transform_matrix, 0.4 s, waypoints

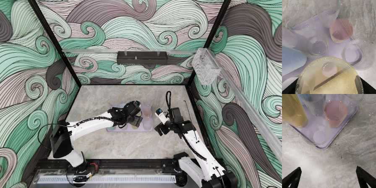R 222 -203 148, 44 36 -82, 63 -77 0, 96. L 270 -24 160, 49 -28 -83, -50 -87 0, 83. Camera -130 -64 879, 65 0 -76, 0 -100 0
right matrix: 0.635 0.635 0.440 0.222 0.525 -0.773 0.357 -0.203 0.567 0.004 -0.824 0.148; gripper: 0.096
left matrix: 0.716 -0.495 0.492 0.270 -0.411 -0.869 -0.276 -0.024 0.564 -0.004 -0.826 0.160; gripper: 0.083

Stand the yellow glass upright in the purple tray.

right matrix: 0.635 0.635 0.440 0.222 0.525 -0.773 0.357 -0.203 0.567 0.004 -0.824 0.149; gripper: 0.097
left matrix: 0.714 -0.501 0.489 0.272 -0.411 -0.865 -0.286 -0.027 0.567 0.004 -0.824 0.144; gripper: 0.072
